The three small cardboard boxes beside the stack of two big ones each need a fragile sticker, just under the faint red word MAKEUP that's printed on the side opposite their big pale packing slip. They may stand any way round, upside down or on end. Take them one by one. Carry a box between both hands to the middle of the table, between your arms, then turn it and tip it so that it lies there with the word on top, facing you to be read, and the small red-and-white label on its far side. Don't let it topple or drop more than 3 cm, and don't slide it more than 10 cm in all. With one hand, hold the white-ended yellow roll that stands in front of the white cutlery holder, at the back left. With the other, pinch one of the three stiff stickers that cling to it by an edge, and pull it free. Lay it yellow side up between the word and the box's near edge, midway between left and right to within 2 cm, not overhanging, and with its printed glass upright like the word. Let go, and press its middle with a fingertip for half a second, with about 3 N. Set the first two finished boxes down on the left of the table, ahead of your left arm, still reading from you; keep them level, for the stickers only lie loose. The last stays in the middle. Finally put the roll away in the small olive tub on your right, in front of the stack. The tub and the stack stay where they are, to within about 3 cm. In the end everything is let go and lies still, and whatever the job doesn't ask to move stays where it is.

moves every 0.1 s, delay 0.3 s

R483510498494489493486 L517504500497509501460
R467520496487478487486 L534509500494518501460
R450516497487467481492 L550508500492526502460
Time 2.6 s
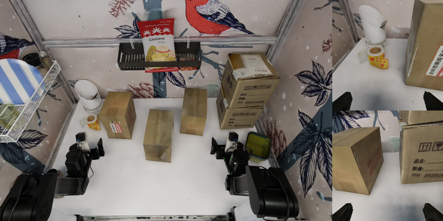C550 R568699371494520598600507505090 L408698368489523597599502511089

R439503499490460478500 L561502501493532503460
R438497498492457477500 L567494502496535503460
R440499494492456476500 L570491503497536503477
R444502490492456476500 L572492503497537503500
R446504487491455476500 L572492504497538503500
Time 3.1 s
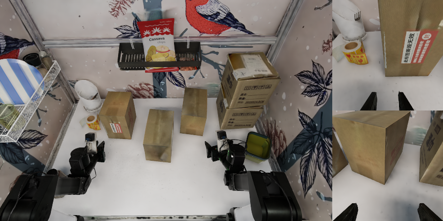C550 R553701372469535588593491537077 L423701368515531594599502484005

R449502487492455477500 L569495507497538502500
R450503487492454477500 L567501508496537502500
R449506493493455479500 L562504514499534502500
R447506499494456481500 L558502519502532502500
R451505506497463485500 L546499523505526501500
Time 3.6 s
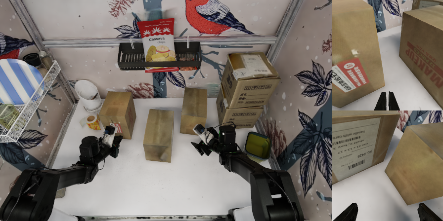C550 R534697374443553562557471577076 L449697373553534578582504443000

R457504511499469489500 L537496525506520501500
R473504502499479494500 L523496514505513500500
R486504496498487497500 L514498505503509500500
R494503489497493499500 L508501497501506500500
R495500491497495500500 L506501498501504501500
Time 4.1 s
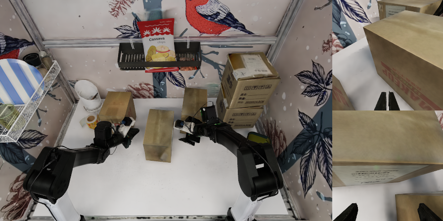C550 R516697382434566536514464592077 L465697384572531562563507423000

R494498494498496501500 L504502499500503501500
R494497495499496502500 L504502499
R494496497499497502500 L504501500
R495497498499498502500 L503501500
R497498499
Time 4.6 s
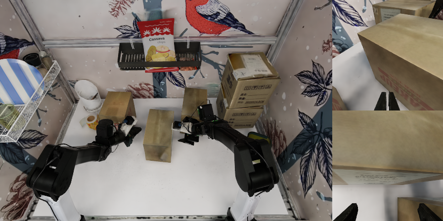C550 R516699380434568532510466594076 L467697383574531559560508420000

hold
hold
R501502500
hold
hold
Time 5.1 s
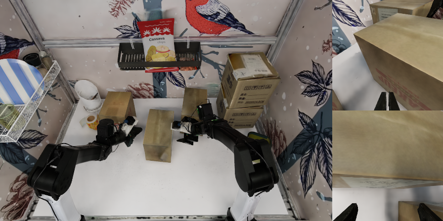C550 R514698379432567530508467594076 L467697383575532558559508420000

hold
R492500502 L507499500
R484499504 L515499500500499499500
R474496502501499502500 L525498495500502498500
R470492502503498504500 L529496492501504498500
R474489502504497505500 L526493492501505497500
R473486500505495506500 L528491489502507496500
R473486499505494506500 L528490488502508496500
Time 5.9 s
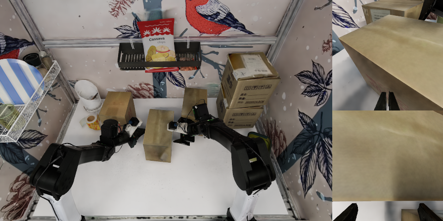C550 R509698378431567527506468595076 L474697381577532555556508417000

R472485498505493506500 L528490487502509496500
R473485498505493507500 L527490486502510495500
R473485497505493507500 L527490486502510495500
R474476497504495507500 L528483482500512495500
R475467498503496506500 L529476478498513495500
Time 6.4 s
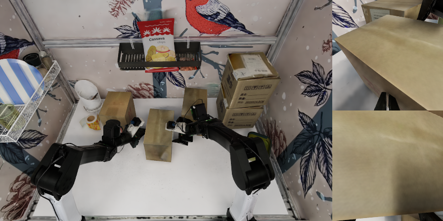C550 R508698379432567528507468595076 L474698382576532556557508418000

R473451497505502507500 L527460471498517493500
R470436495508506509500 L525445462499521491500
R469436477510512510500 L523446451497525488500
R471436462512516512500 L522451444495529485500
R484445454512519512500 L534464438491533484500
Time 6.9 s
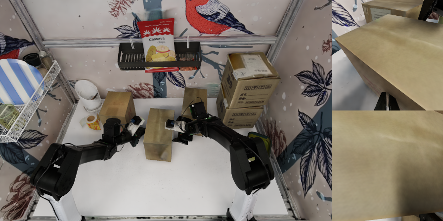C550 R508697378436571528511472595076 L474695381576535555557505418000

R493454455511520513500 L541474437489534485500
R504461460511521513500 L550478437488534486500
R513465465511523512500 L557476438488533486500
R520467469511525512500 L561475438489533487500
R524469471511527512500 L562476438488534487500
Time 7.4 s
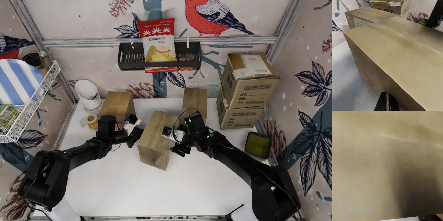C550 R509688357447572545535470589076 L478688370588532536541491409000

R524472472511528513500 L560483435486535488500
R523474473511528514500 L558488433484535489500
R509474477512522517500 L554491439487533490500
R496473481514517519500 L550492446489531490500
R490487493513511517500 L537506452490526492500
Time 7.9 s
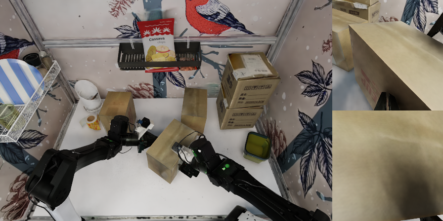C550 R522687338463571560558467574076 L495686358596527511517478404000

R488501501510507515500 L528517453491523493500
R490506507508505513500 L521512457495520493500
R488499510508503513500 L516506461497517493500
R489493509508502511500 L510498473499512493500
R492494507507501508500 L505500484500507496500
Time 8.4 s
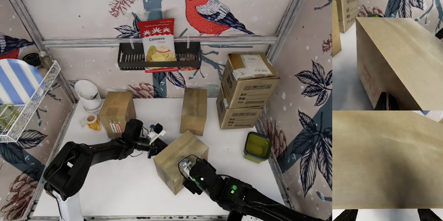C550 R528696328472570566567465565076 L505697353596528496506466406000

R498497503505502504500 L500498492500505497500
R504500499503502501500 L495496499500503497500
R511500494502502501500 L490495503500503497500
R517500489502503501500 L485496508500503498500
R518503480500499500500 L483493516500502497500
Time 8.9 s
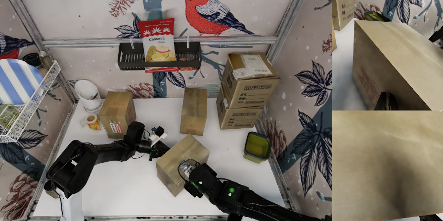C550 R529699328474570566567464565076 L505697353596527495504467406000

R518508474498496498500 L481493524499499497500
R523504479492497496460 L474495515494496497500
R527498486488499495460 L469497505489493497500
R526475501488501497460 L463497492483492496500
R520450510491500501463 L459492485480491495500
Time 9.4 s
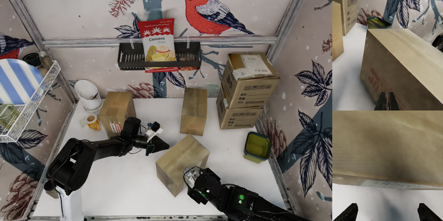C550 R531698319467571562563468571058 L500694359597523495503468405000

R510439524493496504472 L456484480479491492500
R502441533494491504495 L455481478478491491500
R500456545492488505500 L456487472476490491540
R498465553490486508500 L458492468475489492540
R503483557489485514500 L468492460475489493540
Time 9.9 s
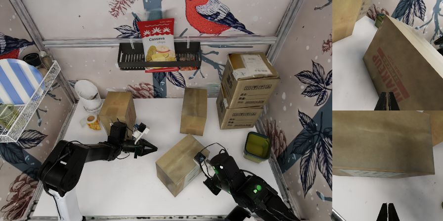C550 R541680328471579555570479568000 L484698355598520502513443419000

R506494558488484518500 L477490457476490494538
R507513549488482523500 L493489452476493495531
R504521542488480527500 L503492451476495495514
R496531530489479531500 L515500451475499497500
R489535522490479533500 L524507453474502499500
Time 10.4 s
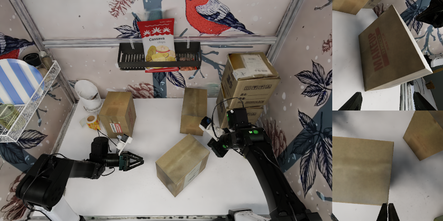C550 R546677354455583533566505575000 L472699339598516509518418446075

R480538513491481535500 L528510467477503501500
R476539509492484535500 L529511479481503502500
R476536503492489530500 L528514490485502503500
R479532499492493525500 L528515495488502504500
R486514497496496517500 L519506502494500502500
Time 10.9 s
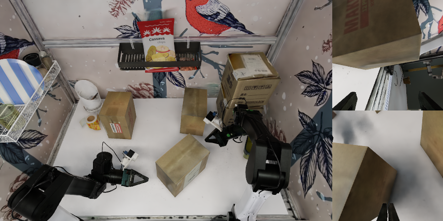C550 R544698366422563504539543581000 L482702319598517495515405472076

R492499498499498511500 L509501505498497500500
R495490498501499506500 L501498506500496500500
R497489497500500504500 L499499505501496500500
R497492495499500503500 L499499504501496500500
R498493494 L498499504501497500500
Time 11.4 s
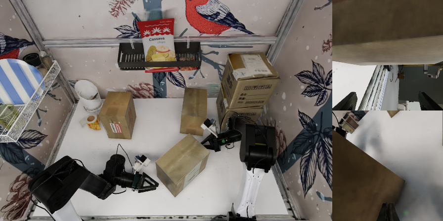C550 R540708367412546496525554580000 L489706317597519488517403482076

R498494495 L498500502
R499496495 L498500501
R499497497 L498500500
R500498497
R500498498
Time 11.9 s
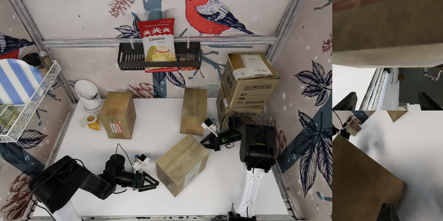C550 R539707366410544496524556580000 L489706317598519490517403482076

R500498498
R500498500
hold
hold
hold
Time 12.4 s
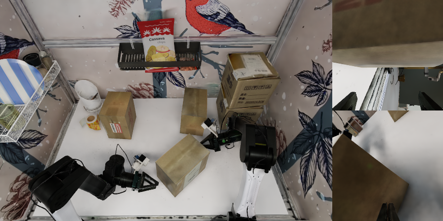C550 R539706366410544496523556579000 L489706318598520491518403482076

hold
hold
hold
hold
R497500496 L514501510500498500500
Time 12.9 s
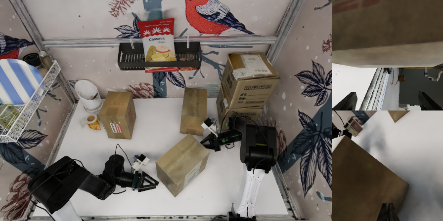C550 R539706366410544496523556580000 L489706318598519491517403482076

R493500492499499500500 L527501520500496501500
R486499482496498501500 L532499531503494500500
R481497477494498501500 L529497536505492500500
R480497475491498502500 L518495535506489499500
R480498475489497502500 L513492535507488499500
R480498475487496503500 L512492536508488499500
R480497474486496503500 L512491536508487498500
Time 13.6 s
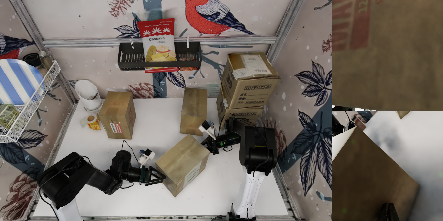C550 R536706361410544494522556579000 L496704324598519494517404480076

R481497474485496503500 L512491535508488498500
R481497474485496504500 L512490535509488498500
R480485473483496504500 L511486532507489501500
R480472472482496505500 L509482529505490503500
R479462474484497505500 L507472528508491505500
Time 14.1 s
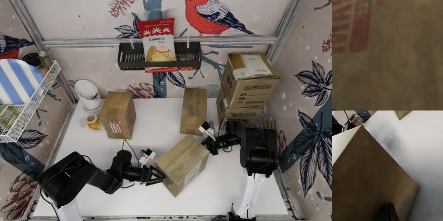C550 R536706361411544495523555580000 L497704324598519494517403480076

R478453476485497505500 L504463528512493505500
R478457474485498505500 L501467528515495506500
R478466473483499504500 L499476527518497508500
R478477470481499504500 L496484527519499509500
R478482470481499504500 L495486526520501510500
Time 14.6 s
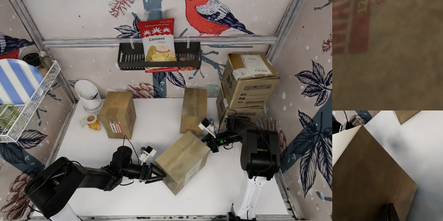C550 R535697362411546497523551583000 L497696324597522492520405477076

R478484469482499504500 L494486526522502510500
R478484470483499504500 L493485526524503509500
R477484470485499503500 L493484526527505509500
R477484471486499503500 L494482527529506508500
R477485470487500503500 L495480529532508508500
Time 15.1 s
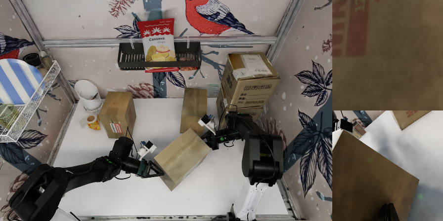C550 R533692361412547499526551582000 L493693325593533486526410464076

R477486470487500503500 L496478531536509507500
R477488470487499503500 L498476533539510506500
R476490470488499503500 L500476535541512505500
R476492469488499503500 L503477535542512503500
R476493469489499503500 L506476535542514501500
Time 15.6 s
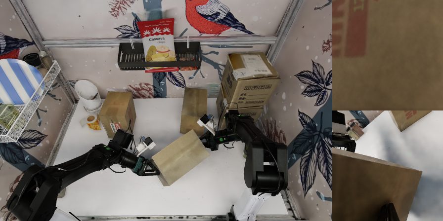C550 R532689358413550504532548582000 L488691327586548483532423444076

R475494470490498503500 L509477535543515499500
R475495472491497503500 L511475536544516497500
R474498473492497503500 L514475536544516495500
R474499474492497503500 L516473536545517494500
R473500475494498503500 L517471535545518491500
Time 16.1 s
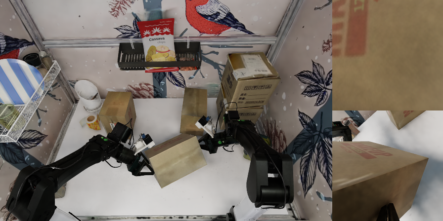C550 R530688355417555508538546580000 L482691331576564489532448421076

R472500477495498504500 L519468534546519489500
R469501479496497504500 L519467532546521487500
R467502481496497505500 L520468530547522485500
R464503486498497505500 L520469530548523484500
R463503489500497505500 L522469529548525482500
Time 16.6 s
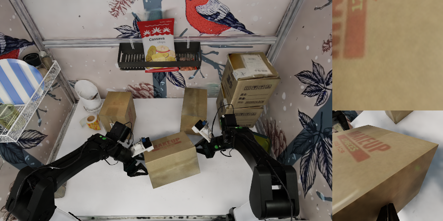C550 R528691350422561512545542579000 L476696335567574498523476406076

R459500494503495506500 L521470530546524481500
R456497498507494507500 L522471530544523480500
R460507497505493508500 L525482524535521481500
R465518495503493509500 L528492517527519482500
R473518496501494509500 L532491513521517483500
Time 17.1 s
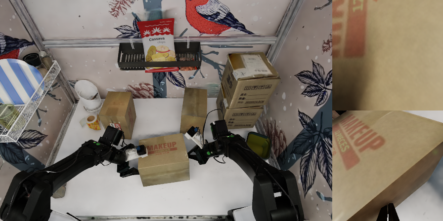C550 R521697347427567512550540577000 L468703340564576512510507401076

R477516498501494508500 L533491511516514485500
R484511503502496505500 L526492511511510488500
R490509504502497502500 L516499508506505493500
R497506504502498501500 L508499507503503495500
R503506504502499499500 L500500505502502498500
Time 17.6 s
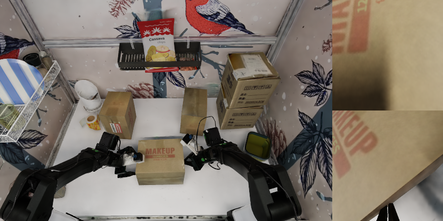C550 R520708345430570512553540575000 L466710343565574518503522402076

R510505504 L493499503501502497500
R517504504 L488498501500503497500
R522501510503500501500 L481500499498500498500
R524497516505502503500 L477502495495498498500
R519487519510504508500 L471497496492491498500
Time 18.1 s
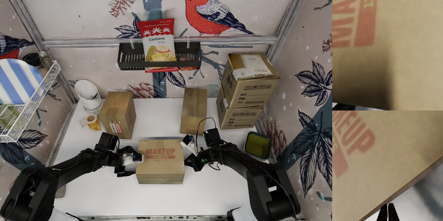C550 R522709344430571511553539575000 L463710345565573522504526403076

R514476522515506513500 L466493499489484498500
R511464519520508519500 L456482507489474497500
R509454518524510523500 L448475515488466496500
R501445514525508526500 L440470525489461495500
R493438511524506527500 L437469532490458494500
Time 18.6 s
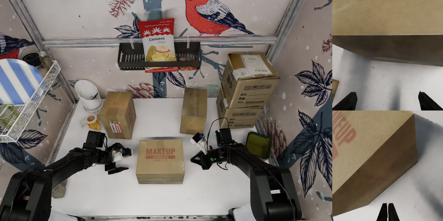C550 R530705348425563522555539574000 L449708349561573530520523405076

R484436507522502525530 L436474536490457494505
R480436504520499524530 L436480537489456493505
R476440501518497522520 L436487542489455492500
R472443498517495520500 L435496545488454491500
R469445494517493519500 L435507548487453492500
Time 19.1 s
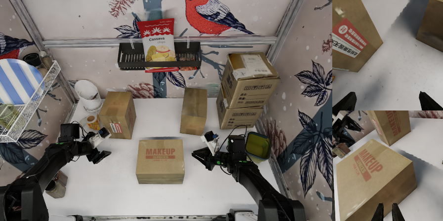C550 R528688347414531540550536579029 L423694363542572555567516428080

R468445493518493518500 L436511551489453493500
R463446490518491518500 L440519555490453494500
R460447488518490518500 L442525557491452495500
R457453489517491518500 L457533563492457496500
R456456489516491518500 L469538567493461497500
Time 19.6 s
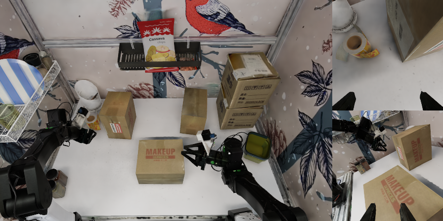C550 R514672341405506529529533590029 L398694383514577563596504473080

R462461493514494517500 L490536561495471497500
R468462497512497515500 L508533552497481497500
R483465505511502513500 L511523528497488498500
R493470509509504511500 L505514512497492499500
R500478512507506508500 L500510501496494500500
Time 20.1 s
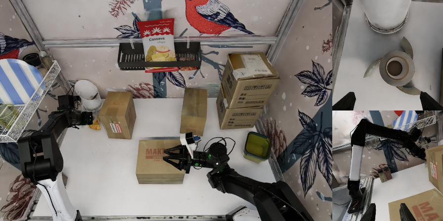C550 R496665332401491507505528596029 L388706408492580559599499514080

R500482512505506507500 L497509500497496500500
R500484512505506506500 L498510500497497500500
R500484512504506506500 L499510500497498500500
R500486510504505505500 L500510500497498500500
R500490506503503504500 L501509499497499500500
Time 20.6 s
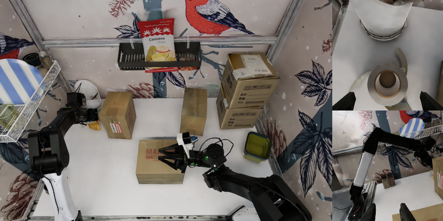C550 R494661332401486507503524597029 L390707411490580559598498519080

R501494503502502502500 L501506499
R500498501 L502502500
L501499501
L501498501
hold
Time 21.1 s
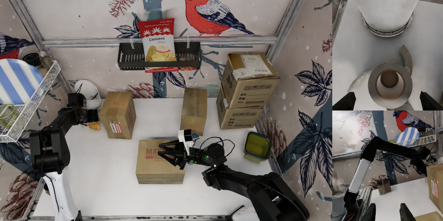C550 R494658334402481511507521597029 L390710411489582556598499521080

hold
L501502504501500500500
L501506507502499500500
L501514509
L501522509
L501522509501499500500
L501520507
L501515506
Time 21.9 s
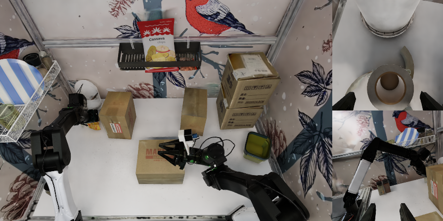C550 R494658334402482511507522597029 L389713412488582556598499522080

L500511505
L500507504
L501506503
L501506501500500500496
L501506500
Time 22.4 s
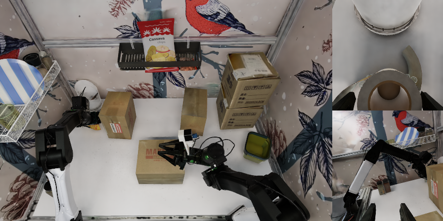C550 R494658334402482511507522597029 L389718414488582556597499522080

L501506500
L501504500
L501503500
L501502500
L501502500500500500479
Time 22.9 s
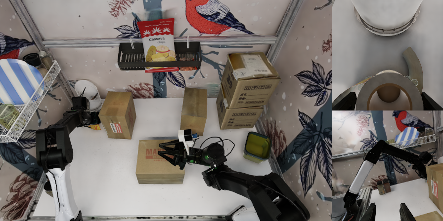C550 R494658334402482511507522597029 L389719414488582556597499523077

L501502499500500500479
L500502499499500500488
L500503499499500500490
L500503498499500500490
L500502499499500500490
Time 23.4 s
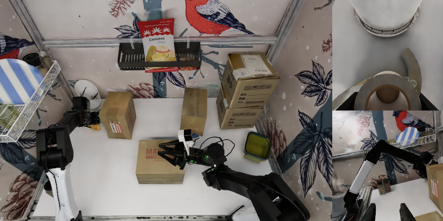C550 R494658334402482511506522597029 L390719415488582557597499523067

L501499495498500500490
L501495492496500499490
L504478487496501499490
L506461483497502499490
L507456466493503497490
L506451452492504495490
L505441438493504492490
L505435428494504491490
L507431424495503490490
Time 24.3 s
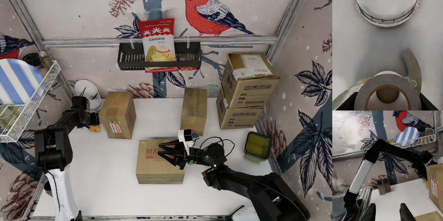C550 R494658334402482511506522597029 L391717407490587548597499522067

L512432423496503489490
L529436429497504487490
L541441432498504485490
L556447441500504483490
L566450448501503481490
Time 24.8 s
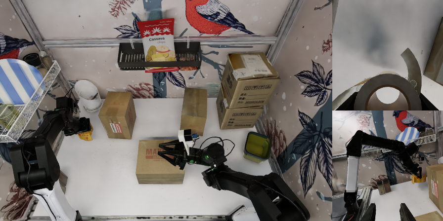C550 R494658334402482511506522597029 L393697380499591541597491522067

L577452458503504480490
L580454464503503479490
L580455469503502480490
L579455473503501480490
L578454475503501481490
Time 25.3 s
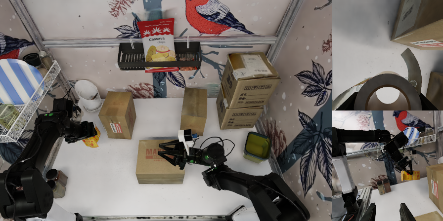C550 R494658334402482511506522597029 L417681364517590540595474516067

L577451478504500482490
L577446479505501483490
L577443480507502483490
L565447481507503485490
L553454483506503487490
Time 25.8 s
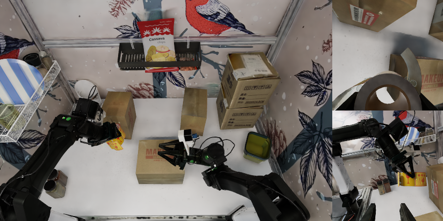C550 R494658334402482511506522597029 L449672355535586538590458510067

L529464491505500490490
L512472498505498493490
L502479503505497495490
L500480503505498496490
L501480503505499496490
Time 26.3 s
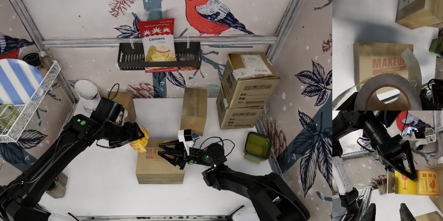C550 R494658334402482511506522597029 L470662349547580536585448504067

L501480502506500496490
L501482501505500497490
L500486500504501497490
L500488499503501498490
L499491499503500498490
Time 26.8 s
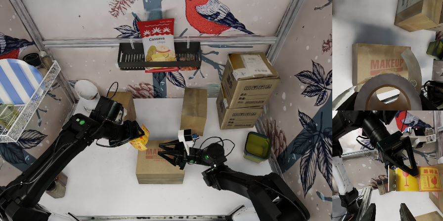C550 R494658334402482511506522597029 L470660349548579538585447505067

L498494499
L498497499
hold
L500504501
L500506501
